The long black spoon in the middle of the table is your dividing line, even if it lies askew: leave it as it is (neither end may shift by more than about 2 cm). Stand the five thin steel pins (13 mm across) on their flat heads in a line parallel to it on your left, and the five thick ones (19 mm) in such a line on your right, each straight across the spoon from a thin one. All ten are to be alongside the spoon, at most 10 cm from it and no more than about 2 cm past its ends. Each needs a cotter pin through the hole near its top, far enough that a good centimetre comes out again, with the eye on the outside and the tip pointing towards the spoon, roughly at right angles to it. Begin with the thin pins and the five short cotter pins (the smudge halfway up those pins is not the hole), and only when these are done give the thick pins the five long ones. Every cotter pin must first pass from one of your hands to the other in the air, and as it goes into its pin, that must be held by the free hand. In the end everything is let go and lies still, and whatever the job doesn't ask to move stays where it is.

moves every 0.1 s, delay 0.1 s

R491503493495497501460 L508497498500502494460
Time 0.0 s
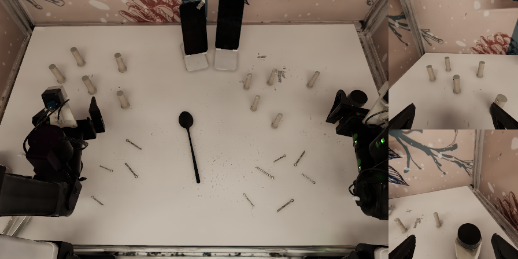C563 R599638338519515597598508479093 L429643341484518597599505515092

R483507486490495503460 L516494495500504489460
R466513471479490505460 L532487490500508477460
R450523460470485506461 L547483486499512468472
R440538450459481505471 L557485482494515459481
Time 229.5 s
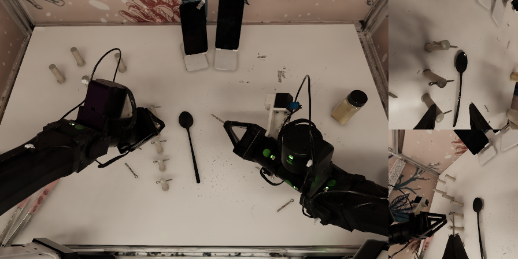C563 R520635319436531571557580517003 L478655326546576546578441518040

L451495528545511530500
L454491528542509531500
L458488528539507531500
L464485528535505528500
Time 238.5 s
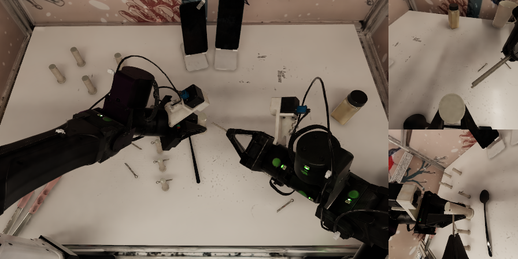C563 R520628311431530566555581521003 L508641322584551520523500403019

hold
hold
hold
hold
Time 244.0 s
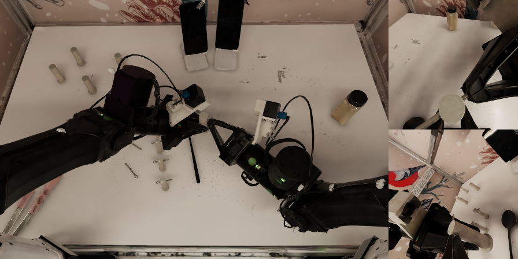C563 R511631319430500572539585537003 L509640322584550519521501402019

hold
hold
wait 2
R500500499501499500523
R500500499501499500523
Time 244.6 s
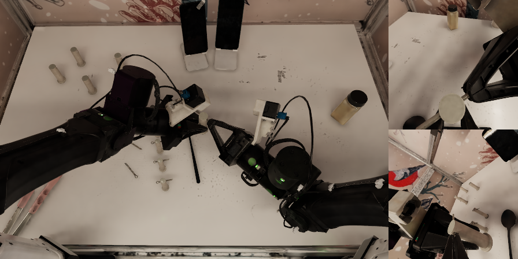C563 R511631319430500572539585537006 L508640322584551519522500402019

R500501499500499500517
R500504499
R500506499
R501506499
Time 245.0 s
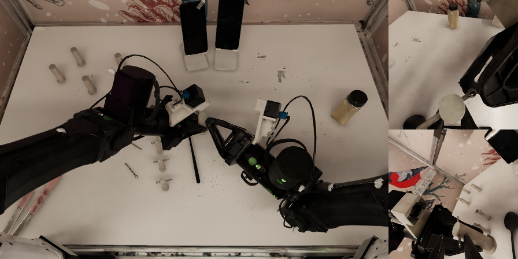C563 R510630319430498572537585538025 L508641322584551519522500403019

R501506499
R500506500
R503506497
R505506494
R515504487497500497500
R524499481497501496500
R534489483490502490500 L501500502498498498490
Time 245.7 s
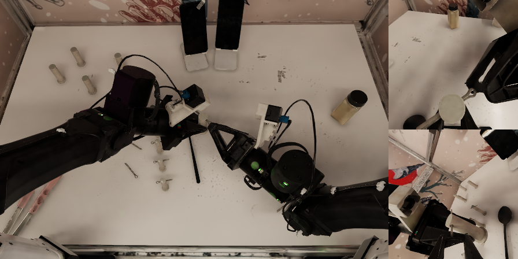C563 R513632316430502571540584536025 L508641322584551519522500403019

R539486487484503483500 L502501504497496497490
R534495493480503481500 L504505510495490497490
R526516495477503478500 L505511515494485497490
R514536496478501479500 L506519525493477498490
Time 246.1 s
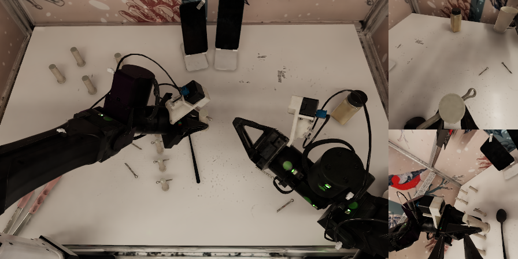C563 R524618312433507574543584532025 L509639323584549523527498404019

R508539495483500484500 L508526532492470498490
R505528496489500490500 L508529541494463499490
R503510498495500496500 L507528547497458499490
R502501500 L505525551500455499490
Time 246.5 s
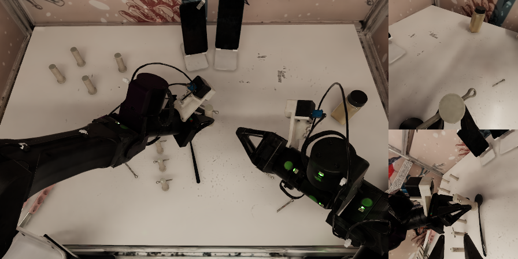C563 R526628311435529570556581518025 L513646330577551539549491413019

R501497501 L504521553502454498490
R501494501 L502514554505456497490
R500492502 L501508553507458496490
R499492502 L498507544508465497490
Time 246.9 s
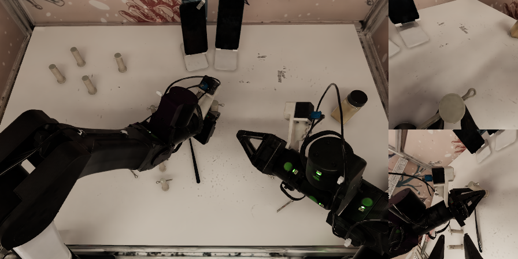C563 R527630311436533570558580516025 L517657341557554562577491437019

R499493501 L496509537507470500490
R499496500 L494512527506477502490
R500497500 L494514520504482503490
R500498500 L494514514503487504490
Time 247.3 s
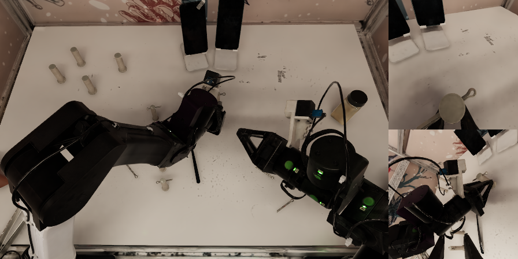C563 R526628311436531570557580516025 L518661350541551576590493456019

L494515511503490504490
L495513508503492504490
L496513507502494504490
L497512506502495503490
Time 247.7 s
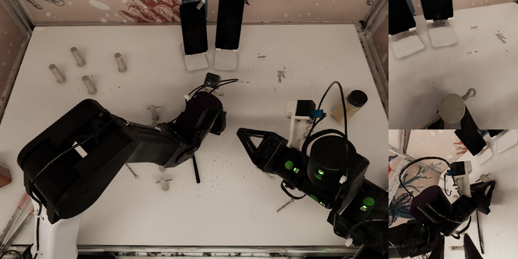C563 R526628311436531570557580517025 L517665351535552578592497461019

L498510506503495502490
L498510506503496502490
L498509505503496502490
L498508505503496502490
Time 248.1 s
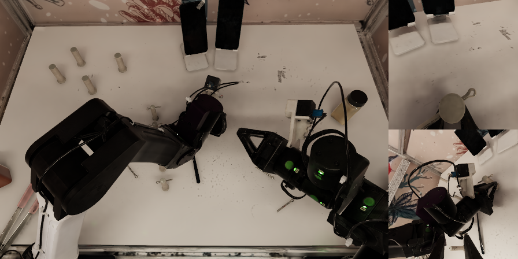C563 R526628311436531570557580517025 L517667351533552578593497462019

L498506505503496501490
L498505505503496501490
L498504505502496501490
L498504504502496502490
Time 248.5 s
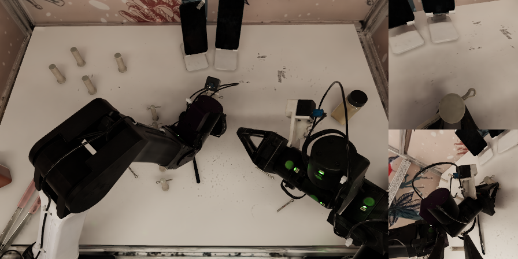C563 R526628311436530570557581517025 L517668352533552579593497462019

L497505504502496502490
L497505504502496502490
L498504503502497502490
L498502503
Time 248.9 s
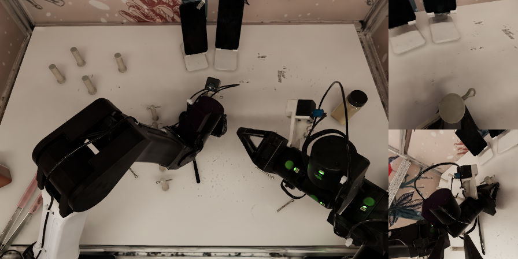C563 R526628311436530570557581517025 L517669352532551580593498464019

L498502501
L498502500
L499502500
L499502499
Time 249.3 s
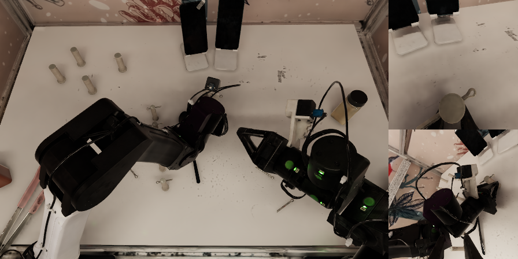C563 R526628311436530570557581517025 L517669353530550581594499466019

L500502499
L500502499
L500502499
L500502499
L500502499
L500502499
L500502499
R510501505500503499500 L500502499499500500515
R521501509500507499500 L500502499499500500515
R543502518500515499500 L500502499499500500513
R559506523498520498500
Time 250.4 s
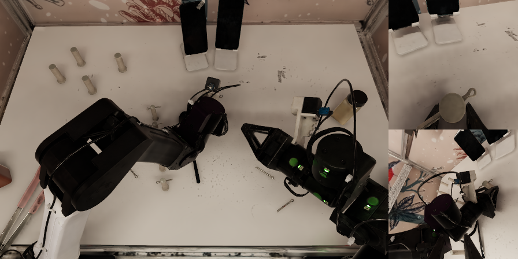C563 R530626313439528574556581516025 L517669353530550581594499466032

R572511527496525497500 L497499495
R576514529495527497500 L494497491499499501500
R577516528495528497500 L491496481497502505500
R576517528494527498500 L488495471496504508500
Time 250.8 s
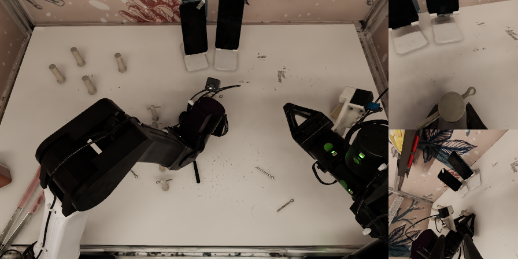C563 R554624324463526589558582500025 L516669352530551581594500465032

R568515525495524498500 L493483463495510510500
R559511523496521499500 L500471459496514510500
R541503518499514500500 L513471460494525517500
R528495515501509500500 L521479460492533526500
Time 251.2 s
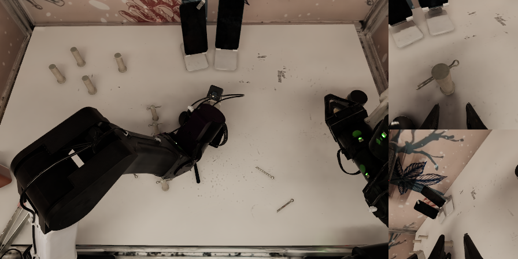C563 R578630331491533594556580478025 L516665342533556576590506457032

R514488511503504500500 L527493459489542534500
R506487508504502500500 L529499456487549538500
R500489506503500500500 L527502450486554539500
R500492505 L524508445485558539500
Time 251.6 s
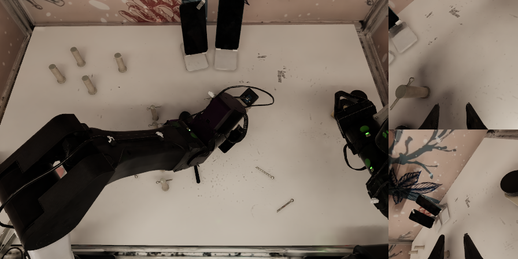C563 R583630333496532595555580475025 L528658334542569559563524426032

R500493504 L521517440483560539500
R500493504 L517525436481561539500
R500493504 L513525434479561537500
R500496502 L510519434478561533500
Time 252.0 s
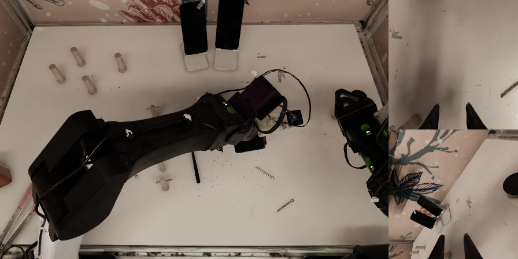C563 R582629334496531595555580476025 L543656323541586530506530405032

L503519438479555528500
L496520442479549524500
L484526453482533520500
L478528464485520515500
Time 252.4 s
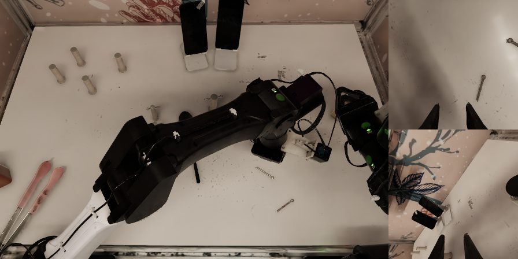C563 R582628334496531595555580476025 L553660312529596502453516414032

L475521474488510511500
L480511482491505507500
L485506486492503505500
L486505486492502505500
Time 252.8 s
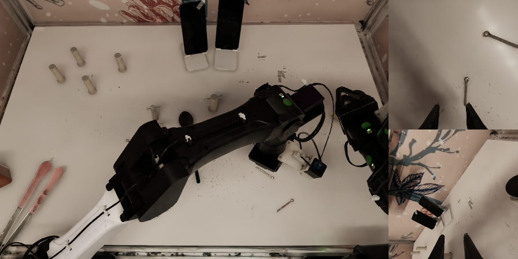C563 R582628334496531595555580476025 L551665307522597494442508419032

L487505487492501505500
L487504487492501505500
L489504490494500504500
L492504493496500503500
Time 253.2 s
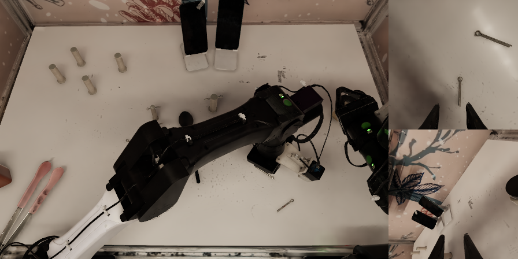C563 R582628334496531595555580476025 L549665305519598490440504420032

L495503495497500502500
L497501498
hold
hold
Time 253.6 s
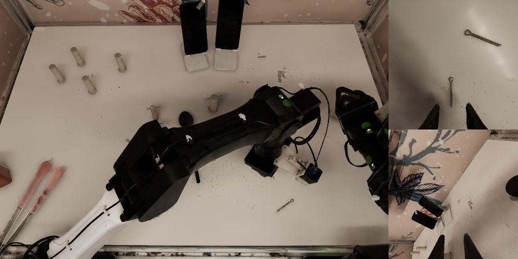C563 R582628334496531595555580476025 L547666303517598487440500420033

L501500502
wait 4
L501508502501500500491
L501516503501500500491
L501520503501500500495
L500521502
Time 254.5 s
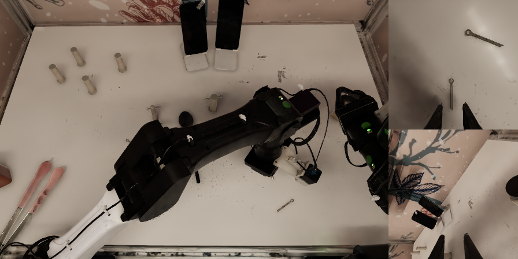C563 R582628334496531595555580476025 L548668303517598487440500420025

L500518503
L501513503
L502508504
L502505503
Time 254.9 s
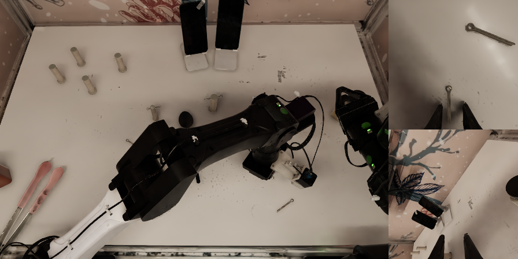C563 R582628334496531595555580476025 L547673303516598486440499420024

L501503503
L501503503
L501503503
L501503503
L501503503
L499503502
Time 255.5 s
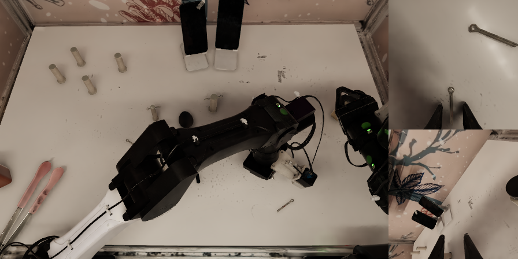C563 R582628334496531595555580476025 L548673303517598487440500420024

L498503501
L498503501
L498503501
L498503501
L498503501
L498503501500500501476
L498503501500500501476
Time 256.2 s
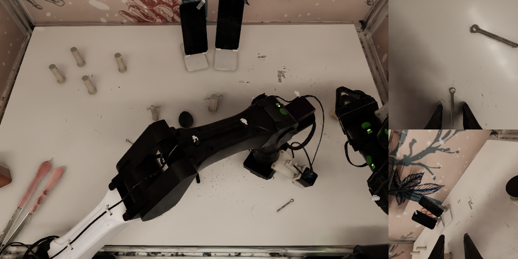C563 R582628334496531595555580476025 L548673304518598487440500420017

L497503500500500501491
L497503499
L497503499
L497503499
L497503499
L497503499
L498490498
L499478498
R489501496500497500500 L486460506500501494498
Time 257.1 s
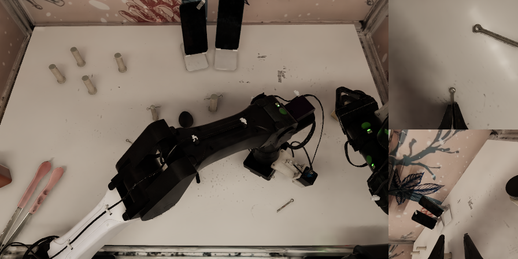C563 R582628334496531595555580476025 L548673304518598487440501420003

R478502492500493500500 L474442515501502486498
R455504483500485500500 L458430526504503475498
R437510475499478500500 L458415538508504464498
R424515469498473500500 L463411544514506457498
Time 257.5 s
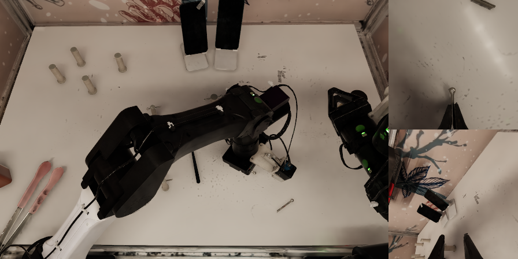C563 R574626332486529595557581484025 L533668307522596485441500419003

R421516467498472499500 L468416543518509455498
R420515466498471499500 L475426533519511459498
R420512467499472499500 L481432525520512463498
R430509473500476500500 L500441510517511472498
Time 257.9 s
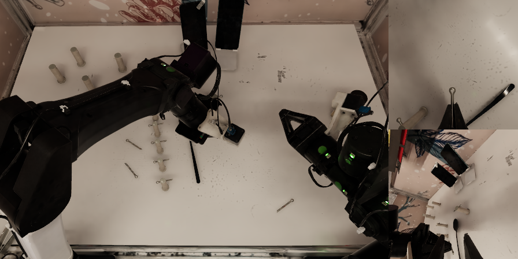C563 R547630321456531584559580502025 L515650321553585496447530421003

R438505478501480501500 L515448496513510479498
R455498491503487502500 L522458491509508485498
R465492500504492503500 L518466491506506489498
R474488511505496505500 L513471494505504492498
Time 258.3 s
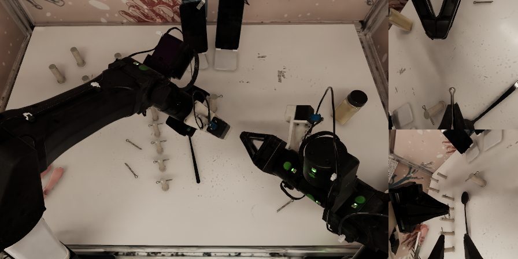C563 R529637313439537570561579511025 L514643323564576501448544427003

R477487514506498505500 L510472495504503493498
R479489515505499505500 L510472495504503493498
R481490515505499504500 L509472495504503493498
R485487511505499504500 L508475496504503493498
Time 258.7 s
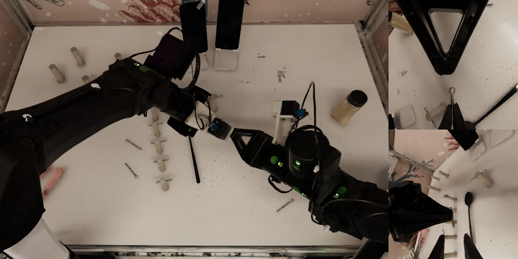C563 R523638316438536569560579513025 L515642322566575501448546428003

R489486507505499504500 L506481499503502495498
R492487504504499504500 L504490501501501497498
R493489503504499503500 L503497501
R494491502503499503500 L502498502
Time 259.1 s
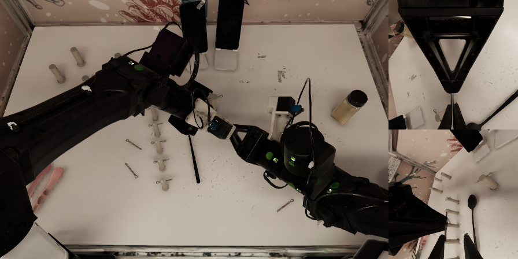C563 R522637318437534570559580514025 L517636321570572501449551431003

R494491502503500502500 L501500502
R495493501502500502500 L500501501
R496495501 L500503501
R499498502 L499503501
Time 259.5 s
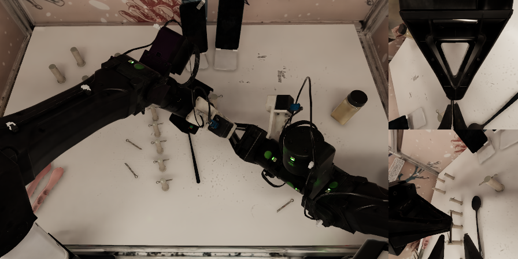C563 R520635318436531570557580517025 L517635322570571501449552431003

L500503501
L499503500
L499504500
L499504500
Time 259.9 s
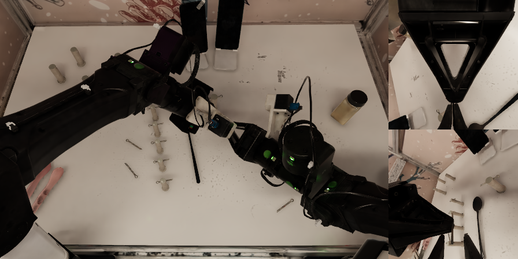C563 R520635319436531570557580517025 L517635322570571501449552431003

L499504500
L499504500
R500499500500500500475 L499504500
R499498501500500500475 L499503500
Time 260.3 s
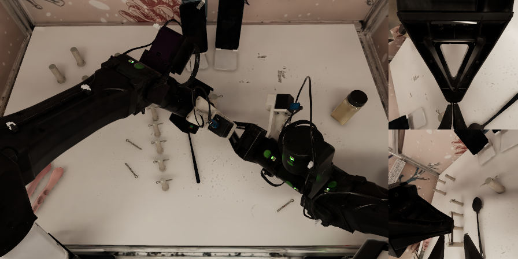C563 R520635319436531571557580517017 L517635322570571501449552431003

R499498501500500500491 L499502500
R500498501 L499502500
R500498501 L499502500
R500498501 L499502500
R500498501
R500498501
R500498501
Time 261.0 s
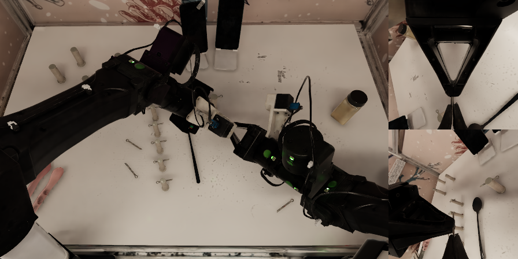C563 R520635319436531571557580517003 L517635322570571501449551431003

R500498501
R500498501
R500498501
hold
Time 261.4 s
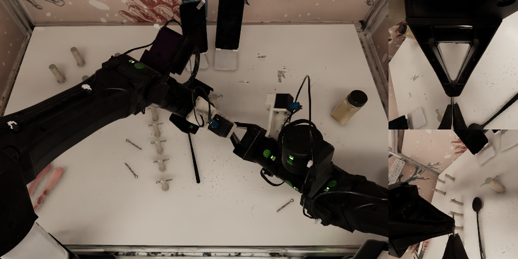C563 R520635319436531571557580516003 L517635322570571501449551431003

R500498501
R500498501
R500498500 L500501499500500501539
R499498500 L500501499500500501539
L500500500500500500526
R501502499 L501498500
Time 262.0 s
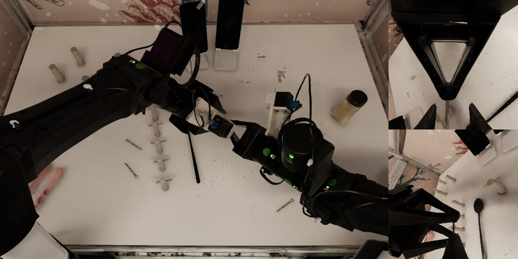C563 R519634320436530571557580517003 L517636322569572501449550430040

R502504499 L501497500
R502504498 L501497500
R501504498 L501497500
R501504498 L501497500
R501504498 L492496506
R501504498 L482496512
R501504498 L460500520499492499500
R501504499 L441503526496484498500
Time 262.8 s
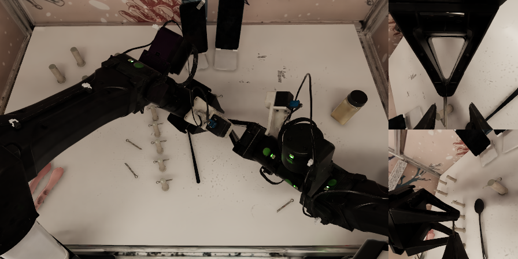C563 R519634320436530571557581517003 L514637324569572502449550430040

R501502499 L428510523492470495500
L425512518491461492500
L428510517491454488500
L430507524493450486500
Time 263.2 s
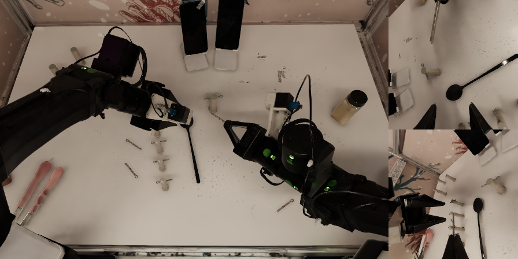C563 R520634319436531571557580517003 L490644330567573516475542413040

L429507530495447484500
L427508532495446483500
L425508532497445481500
L424507533499445480500
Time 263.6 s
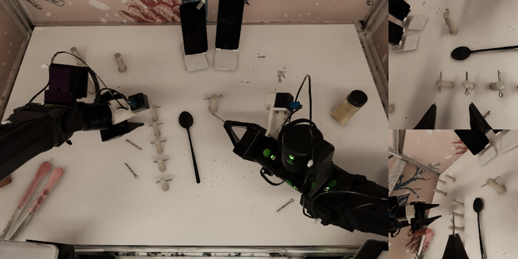C563 R520634319436531571557580517003 L466651334560568542529531409040

L423506533501445479500
L421504534504445478500
L424505534506448478500
L427508531506452478500
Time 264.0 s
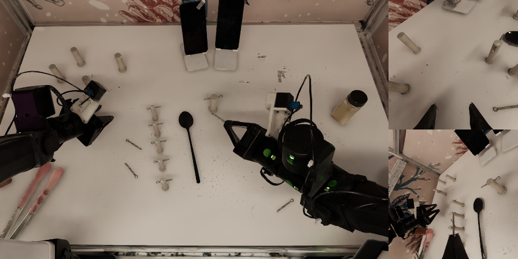C563 R520634319436530571557580517003 L443658341541562568577516439040

L442508529507462482500
L454506529509470486500
L472504526509481492500
L484504522508488496500
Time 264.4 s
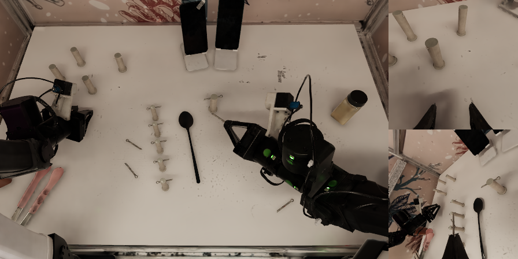C563 R520634319436530571557580517003 L427666347524557579596500471040

L489496517508493499500
L491491514507495501500
L491488512507496502500
L492489510506497502500
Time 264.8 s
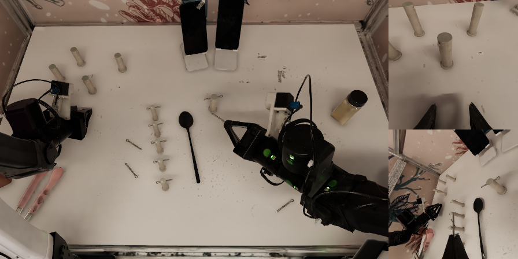C563 R520634319436530571557580517003 L425668350520554581597497477040

L493490509505498502500
L494492508504498502500
L495493507504498501500
L496496504
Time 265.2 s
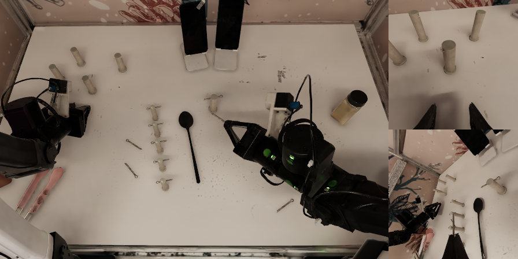C563 R520634319436530571557580517003 L424666351519552583598499479040

L498499502
hold
hold
hold
